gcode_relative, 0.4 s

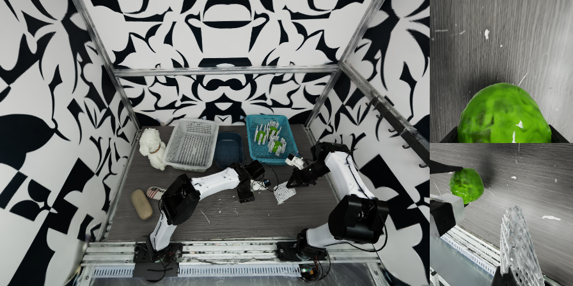R 223 -260 177, -7 53 -85, 15 -84 -53, 3. L 234 -87 74, 10 -24 -97, -99 -13 -7, 67. Camera -127 63 907, 63 0 -78, -1 -100 0

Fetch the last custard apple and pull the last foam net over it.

T1 G91 G1 X0.0 Y0.0 Z0.0 A0.0 B0.0 C0.0 S0.0
T2 G91 G1 X-8.9 Y16.2 Z-14.2 A5.4 B2.5 C0.5 S56.3
